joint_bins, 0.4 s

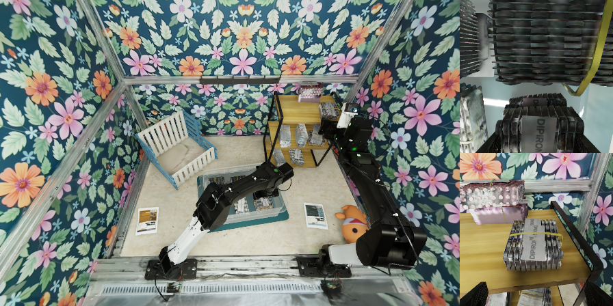R joints -6 80 76 -6 3 1, 460 -359 376, 97 -15 -18, -16 -99 0, 88. L joints -58 135 124 -74 -11 -66, 286 -83 78, 20 3 -98, 15 -99 0, 63. Camera -120 73 885, 63 -1 -77, -1 -100 0

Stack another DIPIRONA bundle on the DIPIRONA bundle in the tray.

127 153 147 136 126 127 246 128 126 118 136 128 128 144
